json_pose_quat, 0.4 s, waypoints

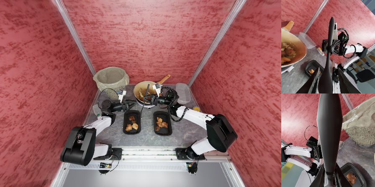R 316 33 297, 16 99 2, 77 -11 -63, 17. L 288 107 277, 24 -97 9, -74 -12 67, 36. Camera -55 70 798, 63 -1 -77, 0 -100 1
{"right": {"position": [0.316, 0.033, 0.297], "rotation": [0.617, -0.655, -0.250, -0.358], "gripper": 0.017}, "left": {"position": [0.288, 0.107, 0.277], "rotation": [0.632, 0.646, -0.198, 0.380], "gripper": 0.036}}

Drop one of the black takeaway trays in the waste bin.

{"right": {"position": [0.392, -0.023, 0.321], "rotation": [0.422, -0.733, -0.119, -0.520], "gripper": 0.000}, "left": {"position": [0.316, 0.151, 0.202], "rotation": [0.520, 0.781, -0.022, 0.345]}}
